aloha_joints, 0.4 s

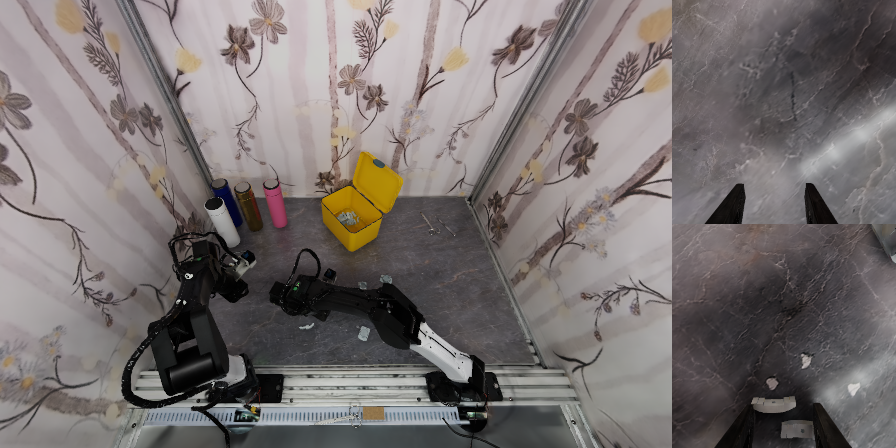R joints 68 143 123 -74 26 99, 240 98 20, 37 -24 -90, -51 -86 2, 41. L joints 23 81 52 -49 17 54, 268 362 78, 28 -19 -94, -57 -82 -1, 41. Camera -131 62 897, 63 -1 -77, -1 -100 1
[0.394, 1.419, 0.908, -0.860, 0.302, 0.941, 0.41, 1.179, 2.495, 2.140, -1.292, 0.457, 1.731, 0.40]

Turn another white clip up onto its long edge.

[0.394, 1.419, 0.908, -0.860, 0.301, 0.941, 0.41, 1.175, 2.505, 2.156, -1.272, 0.455, 1.735, 0.40]
